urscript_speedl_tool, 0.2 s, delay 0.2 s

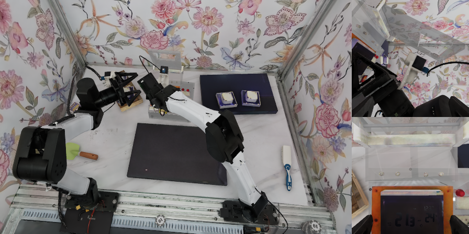R -47 715 609, 8 62 78, 99 3 -13, 94. L -154 611 557, 84 1 55, 0 -100 2, 93. Camera 865, 0 83 55, 100 -1 0

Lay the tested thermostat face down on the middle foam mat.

speedl(in_tool([0.004, 0.001, -0.004, 0.00, 0.00, 0.00]), a=5) # right
rq_move(0) # right
speedl(in_tool([-0.003, -0.006, -0.002, 0.01, 0.00, -0.01]), a=5) # left
rq_move(0) # left
